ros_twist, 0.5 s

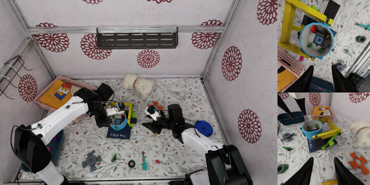R 301 -103 150, 42 79 -45, 89 -46 2, 50. L 285 106 180, 13 -13 -98, -93 -35 -8, 45. Camera -136 -55 900, 65 -1 -76, -2 -100 0

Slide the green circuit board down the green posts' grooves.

right_twist: {linear: {x: -0.026, y: -0.023, z: -0.006}, angular: {x: 0.10, y: -0.01, z: -0.15}}
right_gripper: {position: 0.050}
left_twist: {linear: {x: -0.094, y: -0.038, z: -0.024}, angular: {x: -0.07, y: 0.02, z: 0.47}}
left_gripper: {position: 0.045}
